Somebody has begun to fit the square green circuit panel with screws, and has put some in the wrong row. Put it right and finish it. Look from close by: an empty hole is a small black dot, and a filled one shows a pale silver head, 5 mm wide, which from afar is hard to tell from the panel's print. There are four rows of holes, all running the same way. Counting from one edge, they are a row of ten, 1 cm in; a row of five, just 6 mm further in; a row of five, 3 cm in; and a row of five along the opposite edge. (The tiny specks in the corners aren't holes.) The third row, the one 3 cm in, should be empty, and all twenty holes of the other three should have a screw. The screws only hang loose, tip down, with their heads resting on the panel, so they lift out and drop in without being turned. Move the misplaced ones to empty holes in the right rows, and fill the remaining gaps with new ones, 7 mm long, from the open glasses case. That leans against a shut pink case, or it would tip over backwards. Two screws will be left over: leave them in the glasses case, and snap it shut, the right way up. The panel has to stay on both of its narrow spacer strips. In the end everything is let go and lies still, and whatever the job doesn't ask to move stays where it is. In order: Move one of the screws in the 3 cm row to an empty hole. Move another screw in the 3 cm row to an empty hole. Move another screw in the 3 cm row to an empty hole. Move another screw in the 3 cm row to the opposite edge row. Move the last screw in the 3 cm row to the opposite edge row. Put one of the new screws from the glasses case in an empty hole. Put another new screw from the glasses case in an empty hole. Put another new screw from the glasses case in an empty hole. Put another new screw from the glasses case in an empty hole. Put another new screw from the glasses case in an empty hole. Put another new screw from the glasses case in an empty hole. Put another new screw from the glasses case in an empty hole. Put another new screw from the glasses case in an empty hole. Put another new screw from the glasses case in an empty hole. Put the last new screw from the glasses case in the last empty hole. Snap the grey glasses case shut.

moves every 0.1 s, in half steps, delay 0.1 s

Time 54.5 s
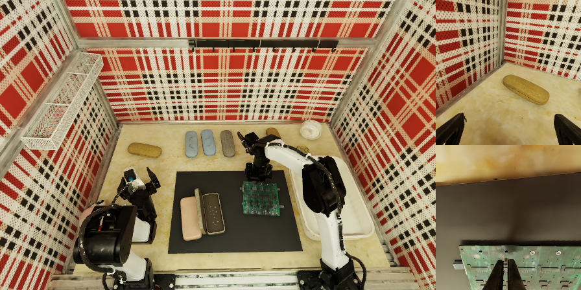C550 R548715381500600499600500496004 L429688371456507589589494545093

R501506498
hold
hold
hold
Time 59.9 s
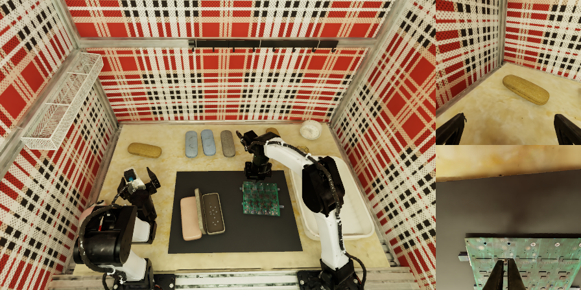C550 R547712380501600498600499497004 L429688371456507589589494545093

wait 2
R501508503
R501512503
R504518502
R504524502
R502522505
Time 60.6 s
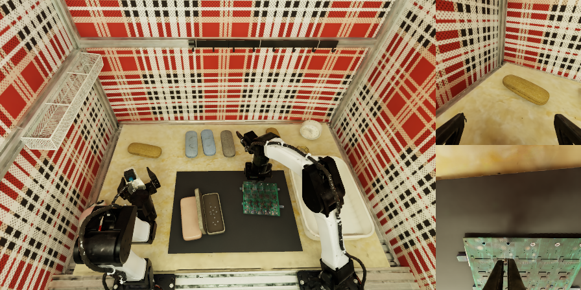C550 R547713380501600497600499497004 L429688371456507589589494545093

R500518509
R500516509
R501516507
R502514505
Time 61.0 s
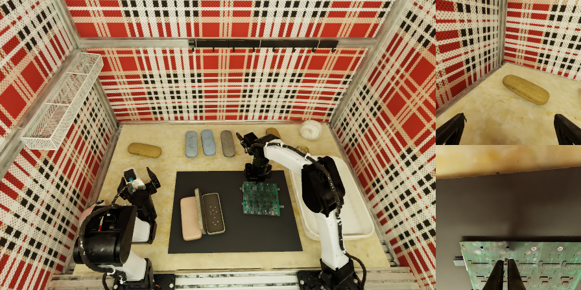C550 R547715380501600497600499497004 L429688371456507589589494545093

R501510507
R502510505
R502510505
R502510505
R503510504
R501510503
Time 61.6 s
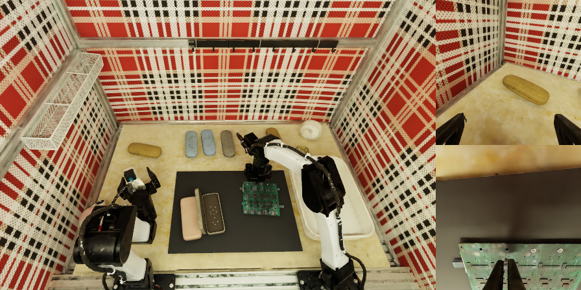C550 R547715380500600498600499497004 L429688371456507589589494545093

R500508500
R500506500
R501506498
R501506498
R501506498
R501506498
R501506498
R501506498
R501506498
R501506498
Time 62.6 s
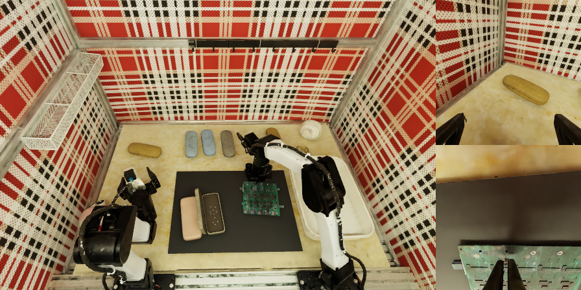C550 R548716380500600498600500497004 L429688371456507589589494545093

hold
hold
hold
hold
R502500501
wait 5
R498504504502510501500
R498510504502518501500
R498510504500516500500
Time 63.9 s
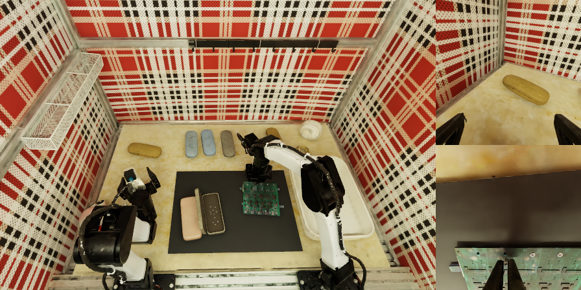C550 R548716380501600498600499496004 L429688371456507589589494545093

R499508502500512500500
R499504502500508500500
R499502502500506500500
hold
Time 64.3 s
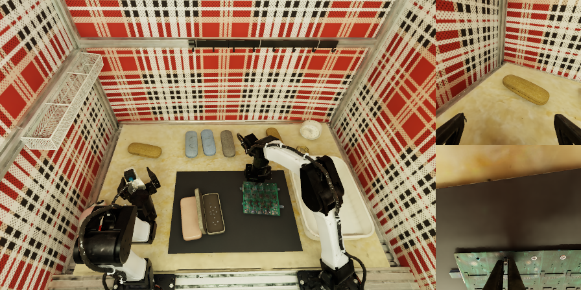C550 R548717381500600498600499492004 L429688371456507589589494545093

hold
hold
R500504500
R500504500
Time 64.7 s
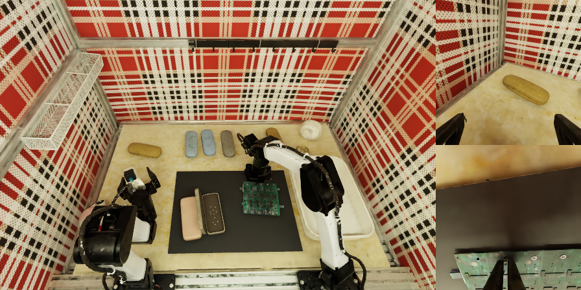C550 R548717381500600498600499490004 L429688371456507589589494545093

R500504500
R500504500
hold
hold
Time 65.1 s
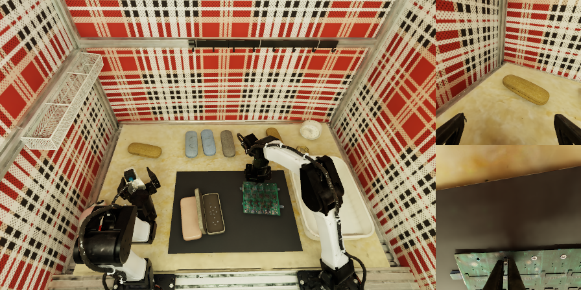C550 R548718381500600498599499490004 L429688371456507589589494545093

hold
hold
hold
hold
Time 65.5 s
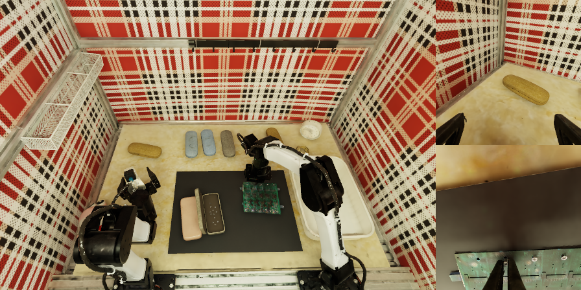C550 R548718381500600497599499490004 L429688371456507589589494545093

R495474506507500503500
R491448514514500507500
R491438514515500510500
R490430515517500511500
R479432507517500511500
R470440499514500507500
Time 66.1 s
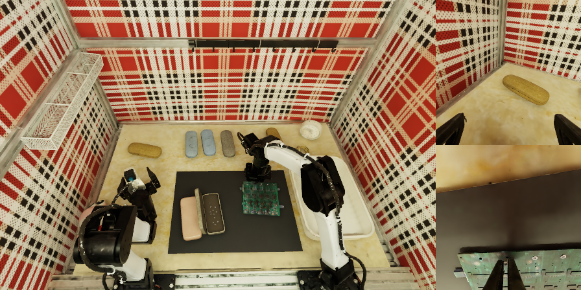C550 R547716382499600500599501489004 L429688371456507589589494545093

R471448495513500506500
R481454493505494503500
R494456495500488500500
R503458499498488499500
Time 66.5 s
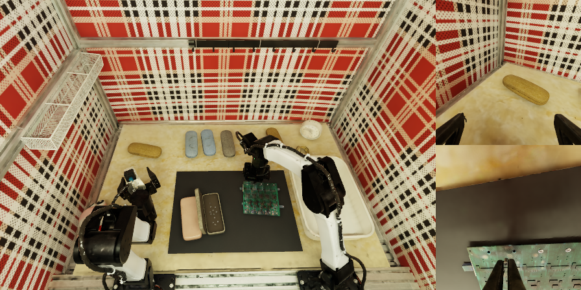C550 R545715381499600500599501489004 L429688371456507589589494545093

R506468496497486496500
R511482492495486496500
R511494492495490496500
R510498498497492496500
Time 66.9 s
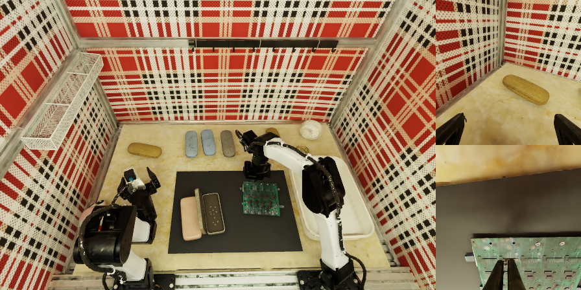C550 R546712380500600498600500494004 L429688371456507589589494545093

R508494502
R506490501
R504486502
R502486501
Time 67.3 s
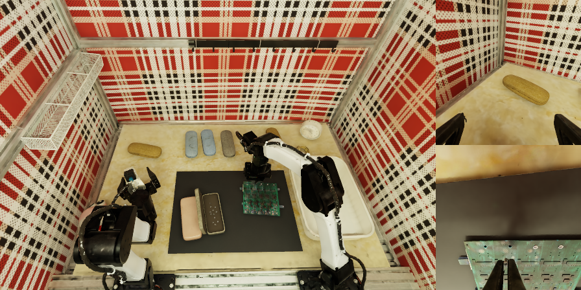C550 R547714380501600497600499495004 L429688371456507589589494545093

R502486501
R502486501
R502486501
R502486501
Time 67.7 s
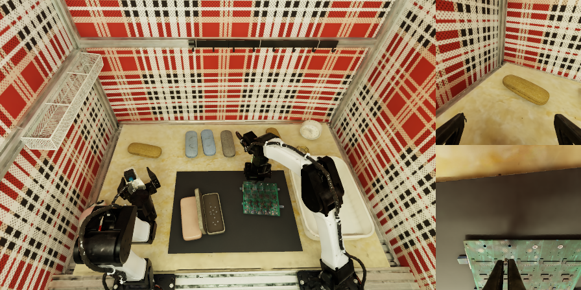C550 R547714380501600497600499496004 L429688371456507589589494545093

R501486503
R500488504
R500488504
R500490504
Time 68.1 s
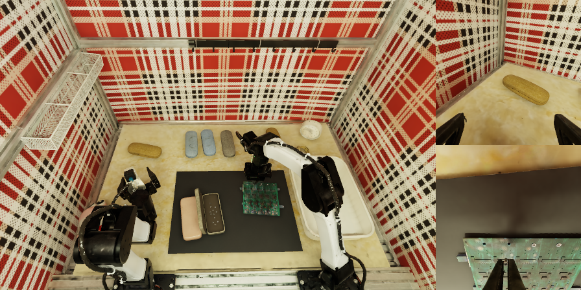C550 R547713380501600497600499497004 L429688371456507589589494545093

R501492503
R499492502
R499492502
R499492502
R499492502
R499492502
R497494501
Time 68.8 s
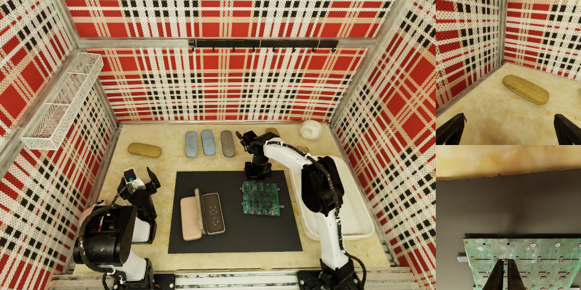C550 R547713380501600497600499497004 L429688371456507589589494545093

R499496502
hold
hold
hold
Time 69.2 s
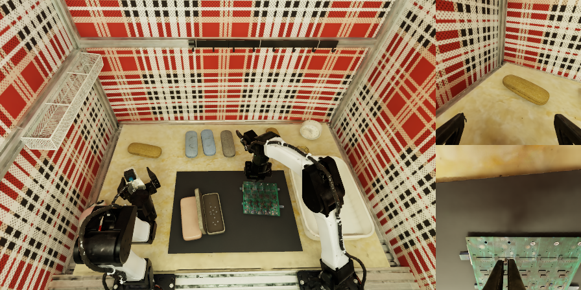C550 R547712380501600498600499497004 L429688371456507589589494545093

R501508498
R503514499
R504520500
R506526501
R507528499
R505528498
R504526497
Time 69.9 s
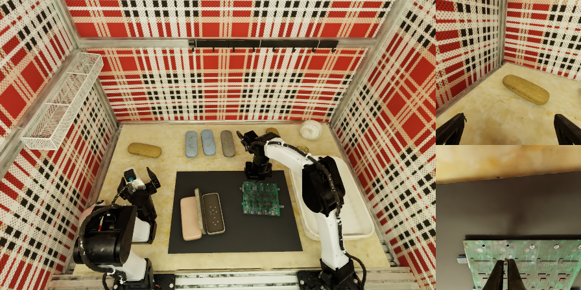C550 R547713381501600498600499496004 L429688371456507589589494545093

R504524495
R504522495
R505520494
R504518495
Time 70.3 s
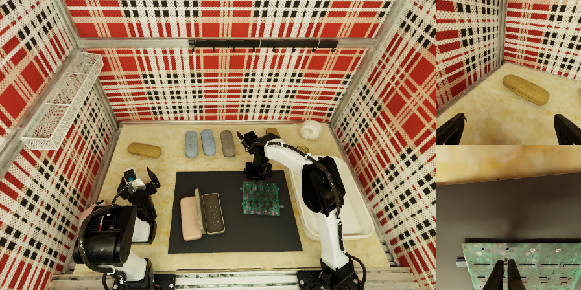C550 R547714381500600499600499496004 L429688371456507589589494545093

R504518495
R504516495
R504514497
R502510496
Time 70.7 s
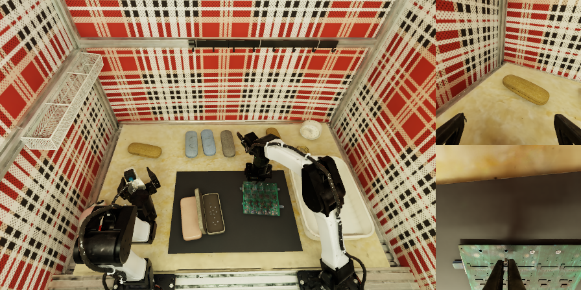C550 R548715381501600498600499497004 L429688371456507589589494545093

R501508498
R499506497
R501506498
R501506498
R501506498
R499506497
R501506498
R501506498
R501506498
R501506498
R501504498
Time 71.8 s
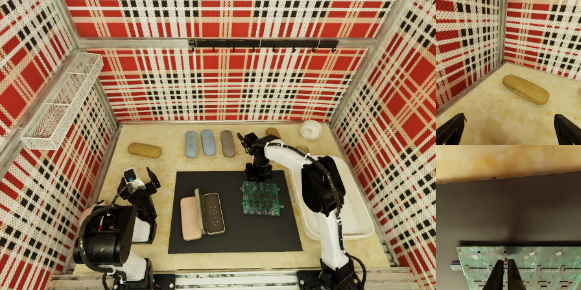C550 R548716380501600498600499497004 L429688371456507589589494545093

hold
hold
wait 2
R497504501501488503500
R496510503501474503500
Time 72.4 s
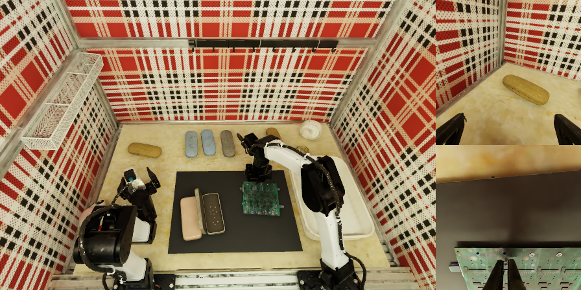C550 R548716380501600498600499497004 L429688371456507589589494545093

R496510503499476502500
R496506503499484502500
R496502503501492503500
R496502503
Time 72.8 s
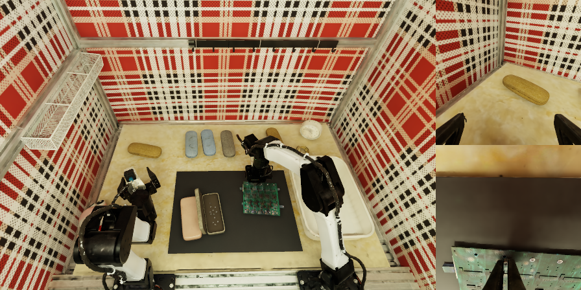C550 R548717380501600497600499507004 L429688371456507589589494545093

R496500503
R496502503
R496502503
R496502503
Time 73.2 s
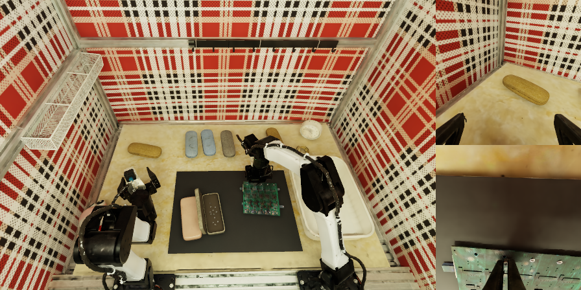C550 R548717380501600497600499508004 L429688371456507589589494545093

R496500503
hold
hold
hold
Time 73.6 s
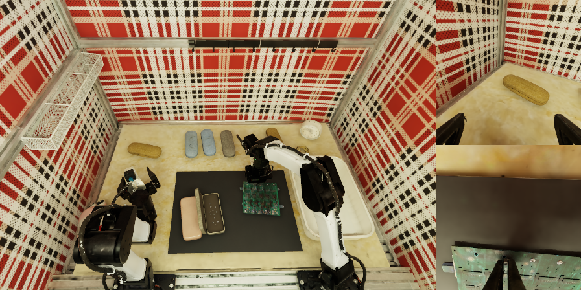C550 R548717380501600497600499508004 L429688371456507589589494545093

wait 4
R502476501504500502500
R503452499508500502500
R502442501509500504500
R501434503511500505500
R488440492509500504500
R481448484507500503500
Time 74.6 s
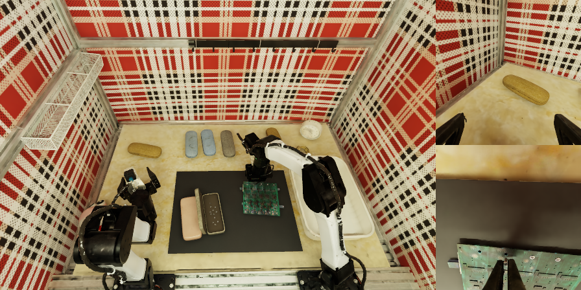C550 R548715381499600500600501508004 L429688371456507589589494545093

R476456480
R485462481500508500500
R493464483496516498500
R503468490495520497500
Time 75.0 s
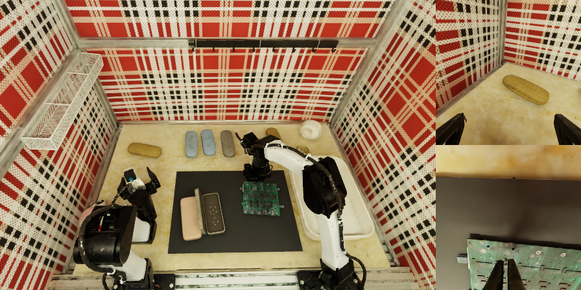C550 R546714380499600501600501506004 L429688371456507589589494545093

R507474495495520497500
R511484492493516497500
R510496489491510496500
R510502489493508497500
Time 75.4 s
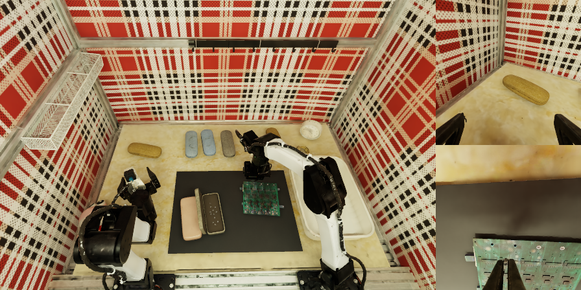C550 R545712381499600501600501500004 L429688371456507589589494545093

R508502493493506497500
R506496492495504497500
R507494490495504497500
R507492490
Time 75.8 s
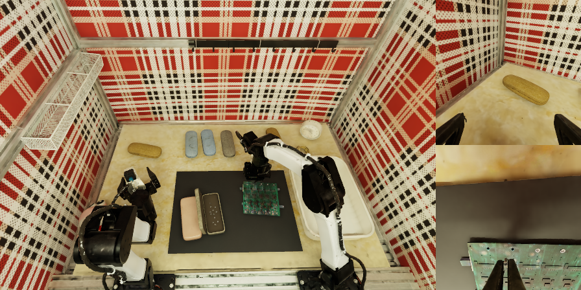C550 R546714381499600500600501498004 L429688371456507589589494545093

R505490489
R505490489
R505490489
R504490491
R503490493
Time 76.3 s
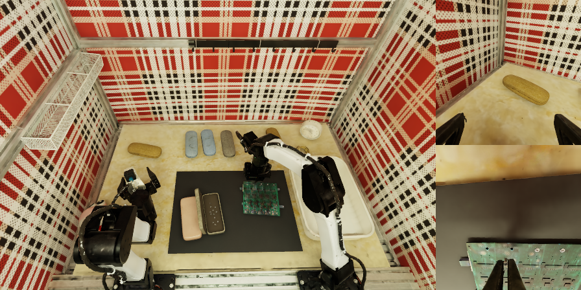C550 R546714381500600499600500497004 L429688371456507589589494545093

R502490496
R500490500
R499492502
R499496502
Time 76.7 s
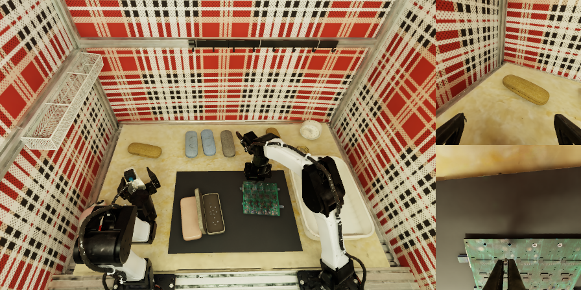C550 R547713380500600498600500496004 L429688371456507589589494545093

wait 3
R501504503
R503508504
R505514504
R506520505
R507520503
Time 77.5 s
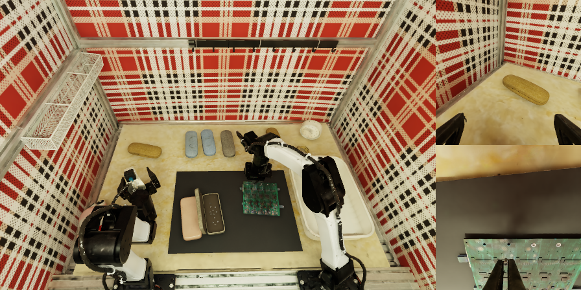C550 R547713381500600498600500496004 L429688371456507589589494545093

R504522500
R504522497
R502522496
R503520495
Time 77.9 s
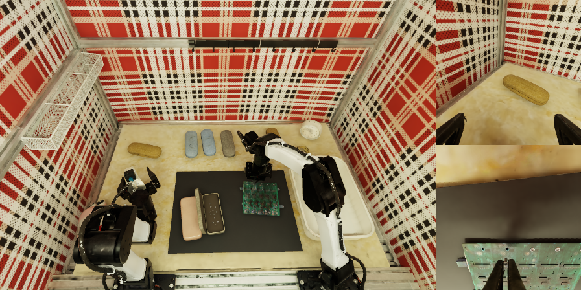C550 R547714381500600499600500495004 L429688371456507589589494545093

R503518495
R503518495
R503518495
R502514496
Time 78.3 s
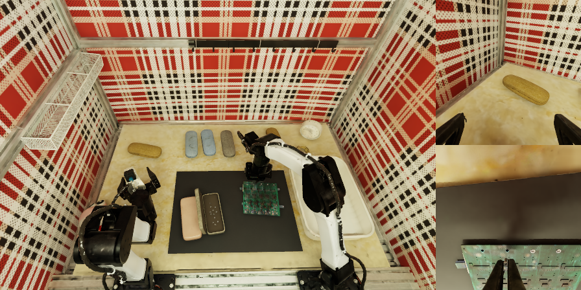C550 R548715381500600498600500495004 L429688371456507589589494545093

R501512498
R501510498
R502510496
R501506498
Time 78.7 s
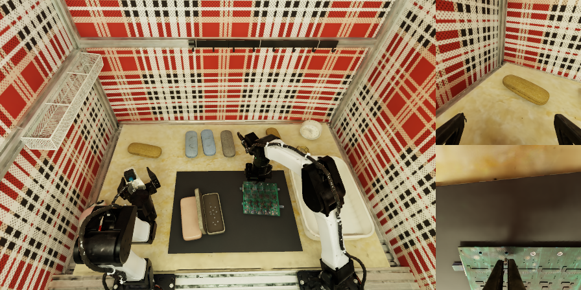C550 R548716381500600498600500496004 L429688371456507589589494545093

hold
hold
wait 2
R499502502500518500500
R498506504500538500500
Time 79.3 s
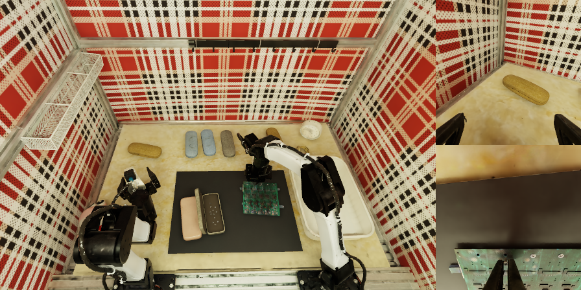C550 R548716380500600497600500496004 L429688371456507589589494545093

R498506504500536500500
R498506504502526501500
R498502504502516501500
R498502504502510501500
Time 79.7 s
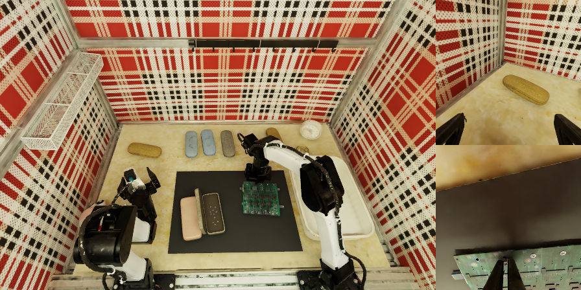C550 R548717380500600497599499483004 L429688371456507589589494545093

R498502504502508501500
hold
hold
hold
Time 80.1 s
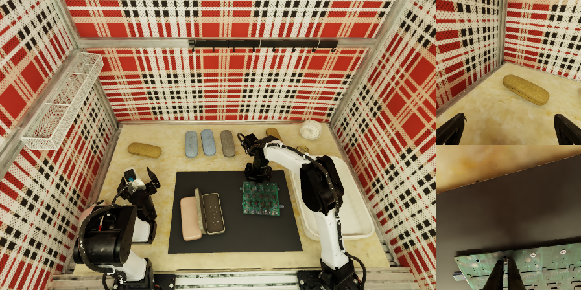C550 R548717381500600497598499480004 L429688371456507589589494545093

hold
hold
hold
hold
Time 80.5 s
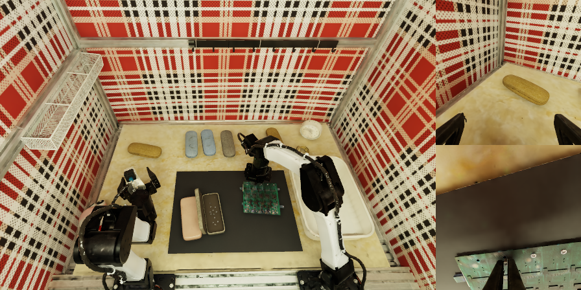C550 R548718381500600497598499479004 L429688371456507589589494545093

hold
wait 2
R503474504504498500500
R504450506510500503500
R503440508512500503500
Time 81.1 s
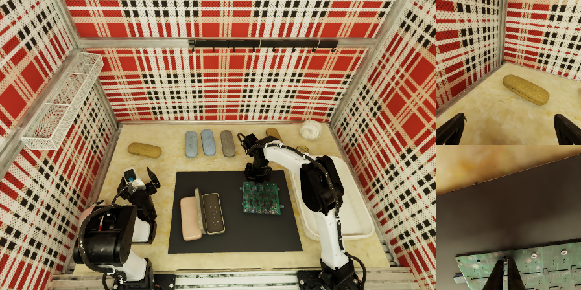C550 R548718381500600497598499479004 L429688371456507589589494545093

R502432510513500504500
R493438501512500503500
R486448493510500503500
R481456489508500502500
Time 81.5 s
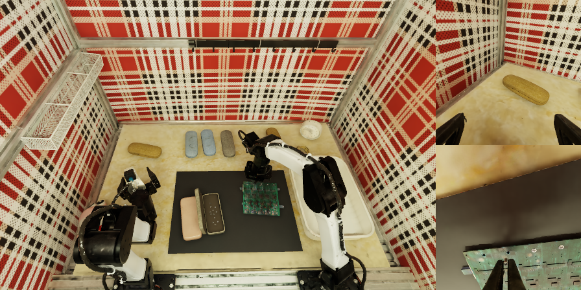C550 R547714382498600501598502479004 L429688371456507589589494545093

R490460489503488499500
R495462487497476496500
R504466491495470496500
R508474493494468495500
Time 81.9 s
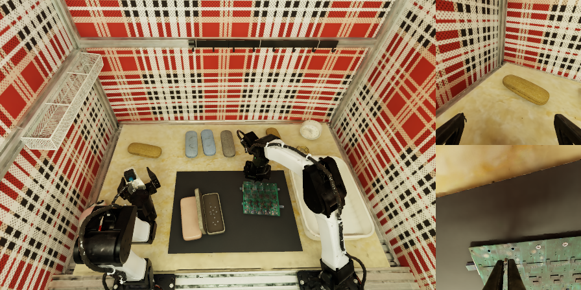C550 R545712382498600501599503484004 L429688371456507589589494545093

R511486487492474494500
R511498486492480494500
R511504487494488495500
R509502491495492496500
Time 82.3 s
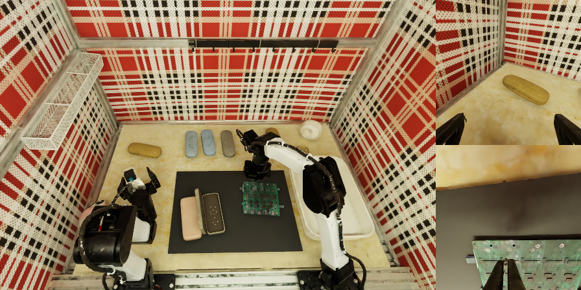C550 R546712382498600500600502494004 L429688371456507589589494545093

R509502491495494496500
R510502489494496495500
R510502489494496495500
R510500489494496495500
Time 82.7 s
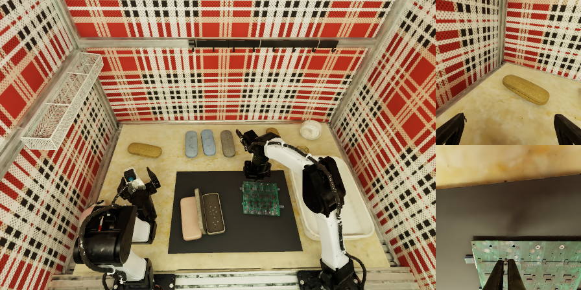C550 R546712381499600500600501495004 L429688371456507589589494545093

R510496489495496496500
R509494491495496496500
R508494493
R507494495
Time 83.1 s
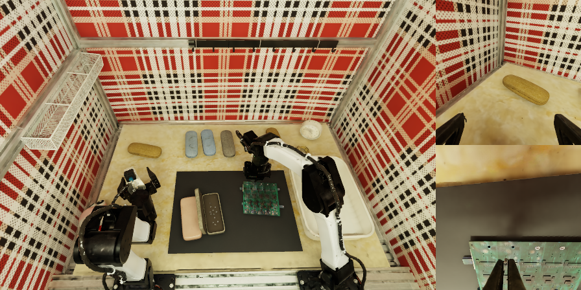C550 R546713381500600498600500496004 L429688371456507589589494545093

R505494498
R502494501
R501496503
R501498503
